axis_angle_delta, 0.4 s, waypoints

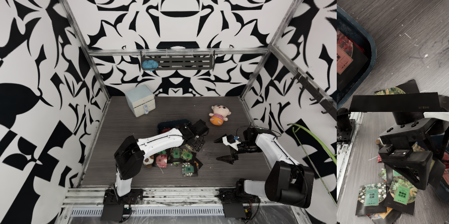R 183 -187 184, 7 91 -40, 100 -8 0, 86. L 260 -76 140, 37 -28 -89, -65 -76 -3, 77. Camera -124 71 883, 63 -1 -78, -1 -100 0

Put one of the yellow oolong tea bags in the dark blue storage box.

right position: 0.0 0.0 0.0; gripper: 8.8
left position: 9.2 10.2 2.7; rotation: 0.13 0.13 -0.98 32.4; gripper: 7.6
